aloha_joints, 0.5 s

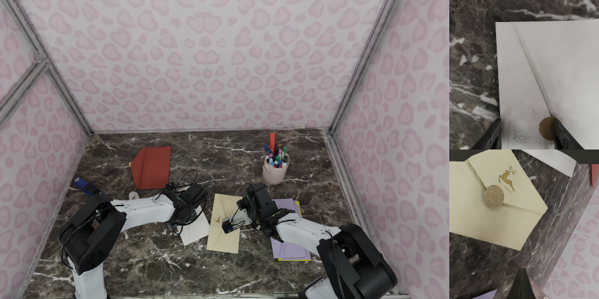R joints 29 84 35 2 1 -95, 320 -129 72, 60 32 -74, 60 44 67, 0. L joints -42 110 63 -31 -22 -63, 314 103 15, 38 16 -91, 40 -92 1, 55. Camera -106 -57 917, 63 -1 -78, -2 -100 0
[-0.740, 1.924, 1.106, -0.548, -0.390, -1.106, 0.61, 0.504, 1.462, 0.614, 0.033, 0.012, -1.659, 0.00]

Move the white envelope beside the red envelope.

[-0.742, 1.869, 1.183, -0.672, -0.376, -1.112, 0.58, 0.504, 1.462, 0.614, 0.033, 0.012, -1.659, 0.00]
